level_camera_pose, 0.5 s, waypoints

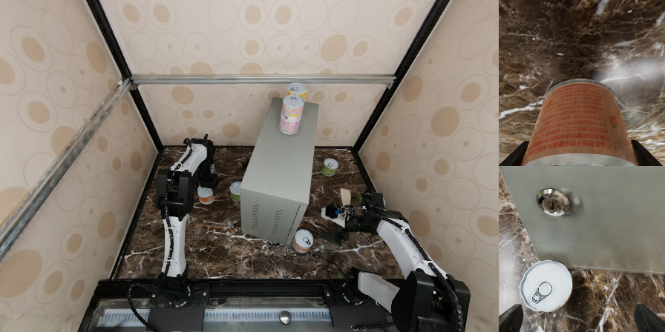R 278 728 337, -75 60 28, 25 -14 96, 92. L -187 787 516, -5 98 -19, 98 1 -18, 74. Camera 872, 1 76 65, 100 -1 0
R570682334425560528525486596092 L453697379495598481598501482074

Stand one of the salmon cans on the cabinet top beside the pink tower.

R567688328421559517520499598092 L455696380497598482599500486061
